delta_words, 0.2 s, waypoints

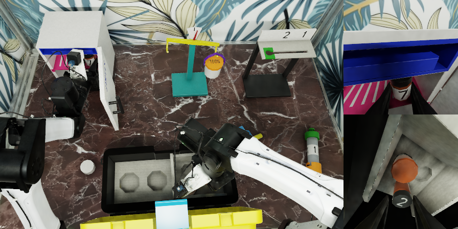R 104 736 185, 0 100 0, -55 0 83, 48. L -266 694 547, 14 6 99, 99 1 -14, 37. Camera 843, 0 89 45, 100 0 0

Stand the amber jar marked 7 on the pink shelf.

R left 1 down 3 away 2 tipaway 0 close 1 L right 4 down 4 away 3 tipnear 1 cw 1 close 10
